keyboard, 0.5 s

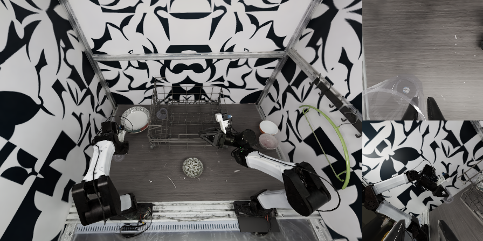R 93 572 381, -98 -19 10, -4 63 78, 35. L -325 757 403, -8 94 33, 100 8 2, 10. Camera 888, 0 78 63, 100 0 0

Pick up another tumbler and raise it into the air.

L> r1 x10
